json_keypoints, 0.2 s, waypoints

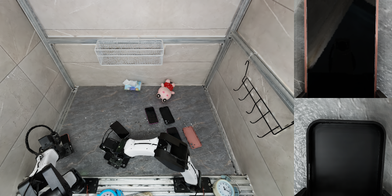R 144 117 17, 13 30 -95, 92 -40 0, 74. L 178 442 18, 35 22 -91, 51 -86 -1, 74. Camera -117 -57 888, 64 -1 -77, -1 -100 0
{"right": {"points": [128.9, 81.6, 130.2, 101.3, 136.1, 16.8, 187.3, 98.7, 16.7]}, "left": {"points": [135.9, 416.4, 127.0, 202.2, 402.2, 17.5, 154.1, 482.5, 18.0]}}

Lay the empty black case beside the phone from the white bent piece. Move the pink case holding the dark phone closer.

{"right": {"points": [151.5, 67.7, 168.1, 129.3, 119.2, 54.7, 202.9, 88.3, 54.4]}, "left": {"points": [137.8, 404.7, 172.2, 191.3, 391.9, 59.2, 161.6, 460.5, 62.2]}}
